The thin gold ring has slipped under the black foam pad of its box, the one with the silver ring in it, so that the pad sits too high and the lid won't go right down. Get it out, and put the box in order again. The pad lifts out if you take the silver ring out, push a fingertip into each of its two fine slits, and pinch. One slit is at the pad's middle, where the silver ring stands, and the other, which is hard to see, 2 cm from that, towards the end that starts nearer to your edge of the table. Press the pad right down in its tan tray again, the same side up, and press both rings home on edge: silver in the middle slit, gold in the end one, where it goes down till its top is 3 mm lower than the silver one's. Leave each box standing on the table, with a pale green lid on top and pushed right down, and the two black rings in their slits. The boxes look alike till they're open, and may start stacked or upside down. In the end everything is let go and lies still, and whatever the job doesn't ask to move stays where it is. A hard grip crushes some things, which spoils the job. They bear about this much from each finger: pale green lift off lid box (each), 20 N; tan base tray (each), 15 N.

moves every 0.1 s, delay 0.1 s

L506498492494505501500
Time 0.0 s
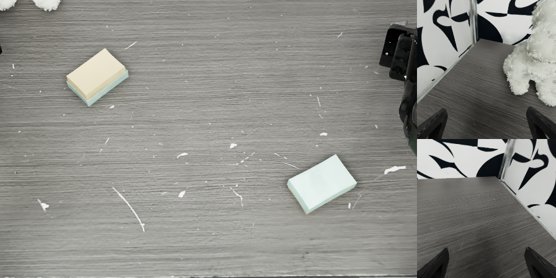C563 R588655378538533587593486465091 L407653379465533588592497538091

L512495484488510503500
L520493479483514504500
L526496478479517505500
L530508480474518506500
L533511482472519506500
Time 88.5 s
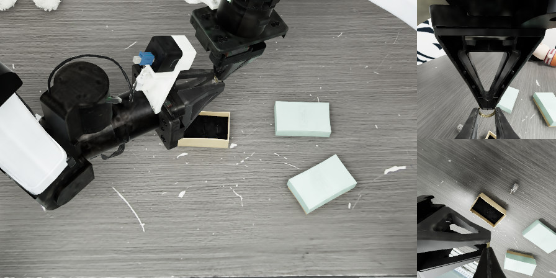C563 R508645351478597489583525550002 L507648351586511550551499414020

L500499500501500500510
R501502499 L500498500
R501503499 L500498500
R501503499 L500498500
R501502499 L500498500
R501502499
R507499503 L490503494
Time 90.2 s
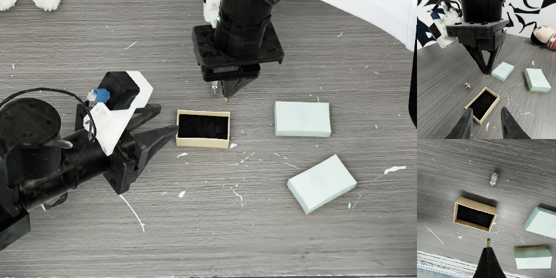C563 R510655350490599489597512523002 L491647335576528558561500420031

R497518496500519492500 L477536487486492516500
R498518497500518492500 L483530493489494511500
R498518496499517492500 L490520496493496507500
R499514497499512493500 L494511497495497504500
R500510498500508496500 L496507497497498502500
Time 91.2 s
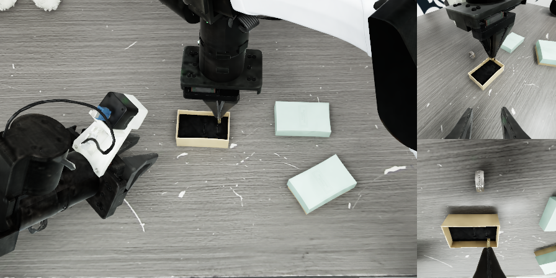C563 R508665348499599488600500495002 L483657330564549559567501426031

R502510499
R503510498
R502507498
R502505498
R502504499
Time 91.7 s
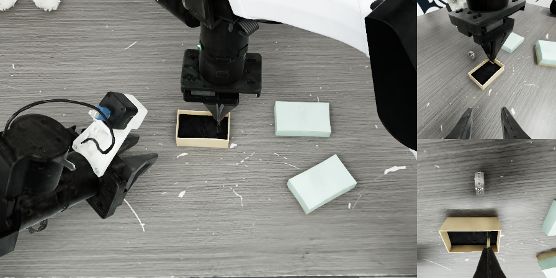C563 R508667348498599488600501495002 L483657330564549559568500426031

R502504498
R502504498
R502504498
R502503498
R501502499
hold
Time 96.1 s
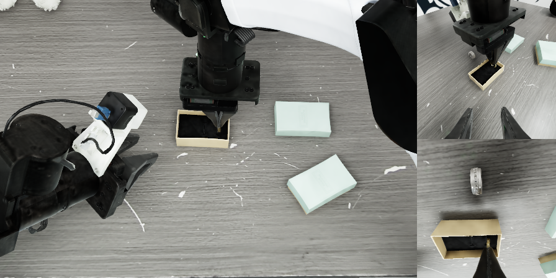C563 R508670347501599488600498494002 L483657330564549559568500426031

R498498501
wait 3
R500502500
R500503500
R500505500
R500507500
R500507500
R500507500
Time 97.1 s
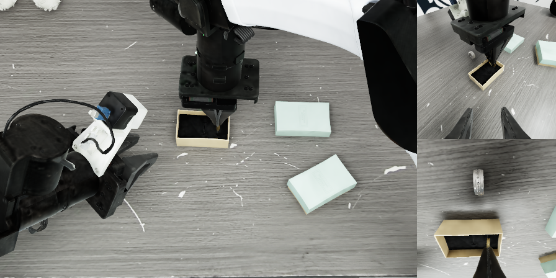C563 R508669347500599489600499494002 L483657330564549559568500426031

R501507499
R501507499
R501507499
R501507498
R501506499
R501504499
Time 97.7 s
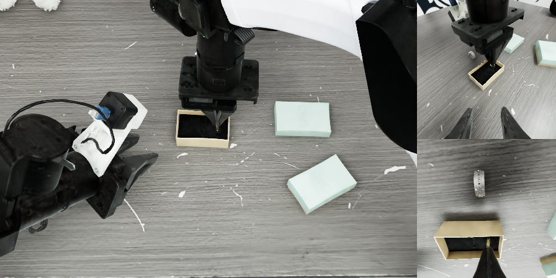C563 R508670347500599489600499494002 L483657330564549559568500426031

R500503500
hold
hold
hold
hold
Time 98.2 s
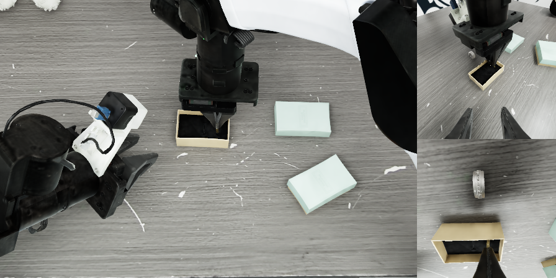C563 R508671347500599489600499494002 L483657330564549559568500426031

hold
R501502500
R501505500
R500507500
R500508500
R500508500
R500508501
R500507501
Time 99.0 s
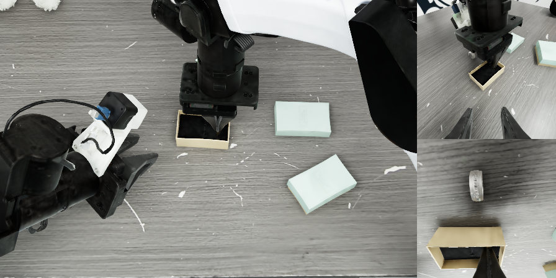C563 R508673347500599488600499494002 L483657330564549559568500426031

R500507501
R500507501
R500507501
R500507501
R500507501
R500507501
R500507501
R500507500500500500508
R500506501500500500508
R500507501500500500507
R500504501
R499502501
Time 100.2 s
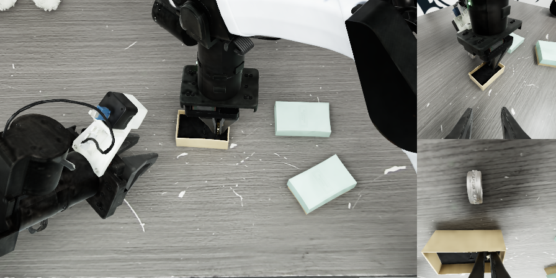C563 R508674347500599488600499494009 L483657330564549559568500426031

R499501501
R499489501
R499477501
R499466501
R499455501
R500463514
R502473525500499499500
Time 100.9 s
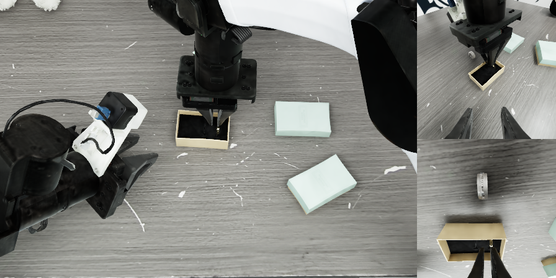C563 R507669348500599489600500494009 L483657330564549559568500426031

R504484532
R508495521498498497500
R510500512497497496500
R508499508498496497500
R504497512500497499500
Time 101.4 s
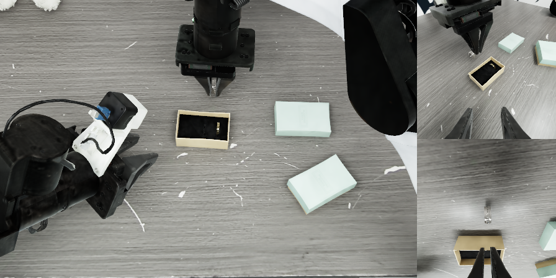C563 R506667358499599488600500494009 L483657330564549559568500426031

R504497513
R504496512
R503495510
R503495509
R504495508
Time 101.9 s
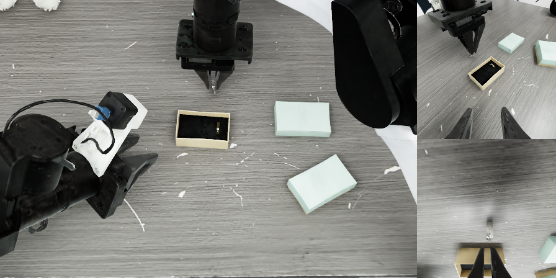C563 R506670363499599488600500495009 L483657330564549559568500426031

R504495509500498498500
R505494507
R505492504
R506491501
R505490501
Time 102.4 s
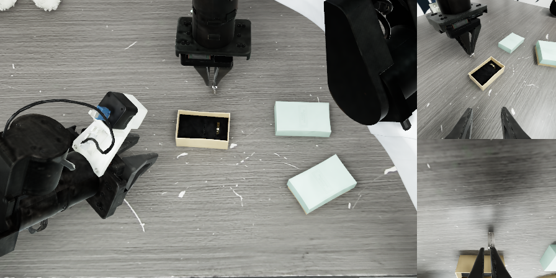C563 R506672365499599488600500496009 L483657330564549559568500426031

R505490501
R504491501
R504495500
R502496500
R500496501
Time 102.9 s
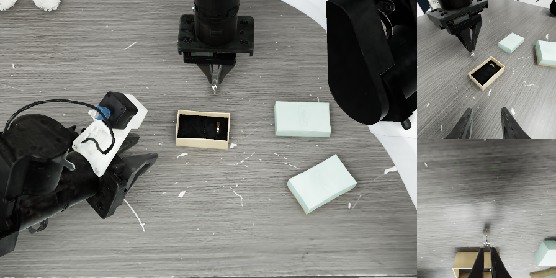C563 R507670365502599488600498497009 L483657330564549559568500426031

R499496501
R498497501
R499498501
R499498501
R499498501
R499498501
R499498501
R499498501
R499498501
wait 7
R499502500501500501513
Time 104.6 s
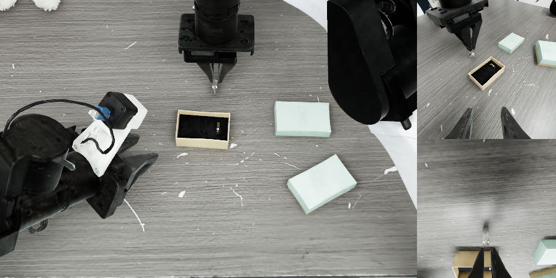C563 R507670365502599488600498497009 L483657330564549559568500426031

R499505500501500501513
R500508500501500501507
R501510499
R501507499
R500506500
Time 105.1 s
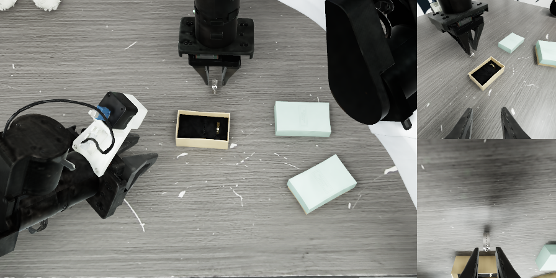C563 R507672366501599488600498497022 L483657330564549559568500426031

R500507500
R501507499
R502506498
R502504498
R502504497
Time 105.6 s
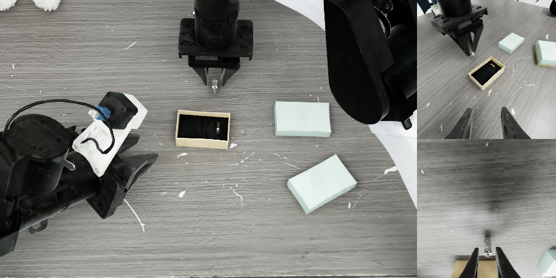C563 R507673366500599489600499497022 L483657330564549559568500426031

R502503497
R502503497
R501501498
hold
hold
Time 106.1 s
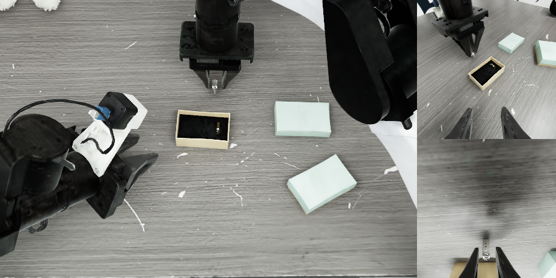C563 R507674366501599489600499497022 L483657330564549559568500426031

hold
hold
hold
hold
hold
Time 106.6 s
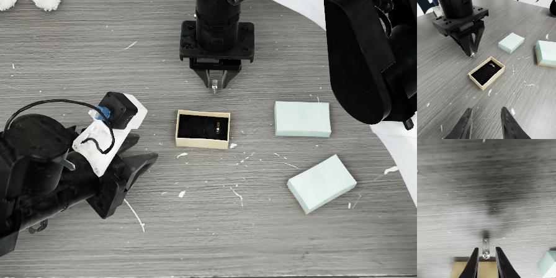C563 R507674366501599489600499497022 L483657330564549559568500426031

hold
R500501499499500500495
R500501499499500500495
R500501499499500500492
R500501499499500500492
R500500499499500500493
R500501500500500500495
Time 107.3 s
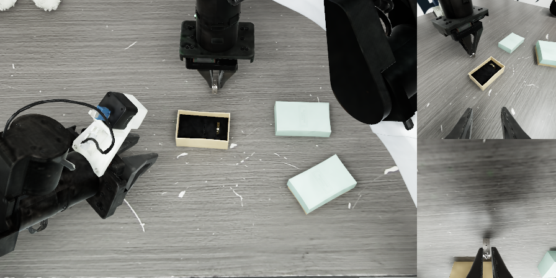C563 R507674366501599489600499497010 L483657330564549559568500426031

R500501500500500500495
R500501500500500500495
R500501500500500500495
R500500500500500500495
R500500500500500500506
hold
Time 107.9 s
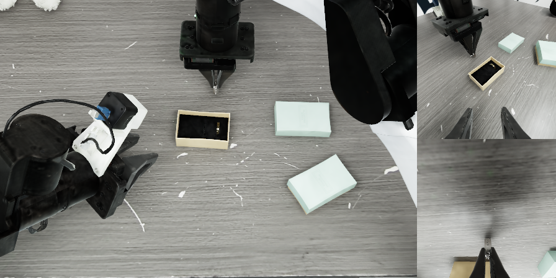C563 R507674366501599489600499497007 L483657330564549559568500426031

hold
R500492500
R500484500
R500476500
R499470501
R501468499
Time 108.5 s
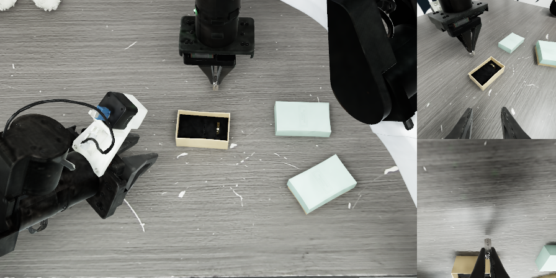C563 R507670366500599489600499497007 L483657330564549559568500426031

R502468498
R501473488499501499500
R499477478
R496484469498502499500
R493489464499503499500
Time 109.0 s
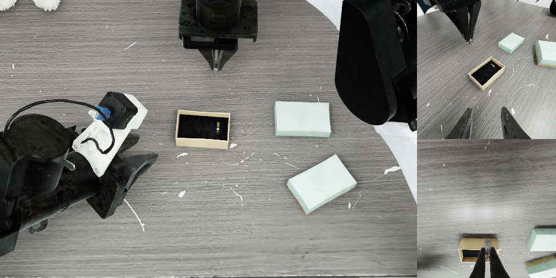C563 R507661365500599490600500497007 L483657330564549559568500426031

R489497464499504499500
R488502467500505500500
R489503481502505501500
R490506487502505502500
R490507490503505503500
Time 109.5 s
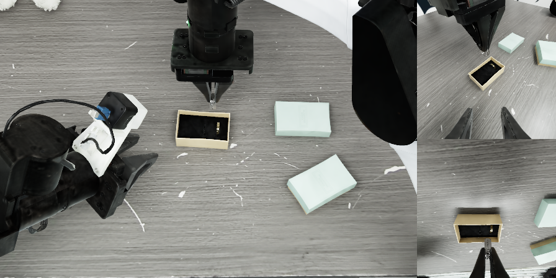C563 R506661351502599486600497496007 L483657330564549559568500426031

R491508489502504502500
R490505491502503502500
R490504496503502502500
R493505499503502502500
R495506499502502502500
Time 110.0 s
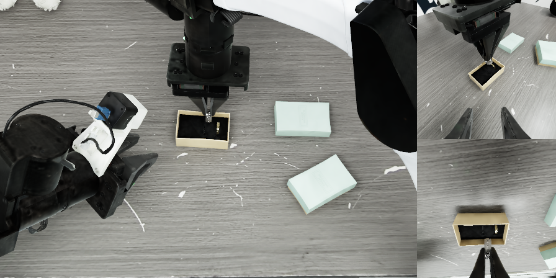C563 R505665348501599487600498493007 L483657330564549559568500426031

R495506500502502501500
R494504500
R494504500
R496507499
R497507498
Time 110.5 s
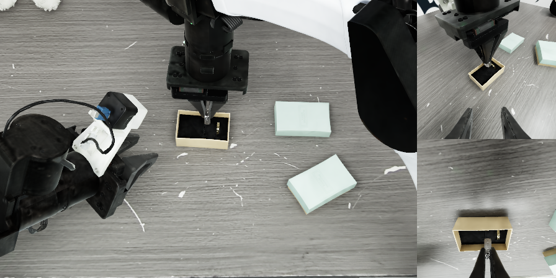C563 R504666348500599488600499493007 L483657330564549559568500426031

R497505498
R496503499
R496502499
R497502498
R497502498
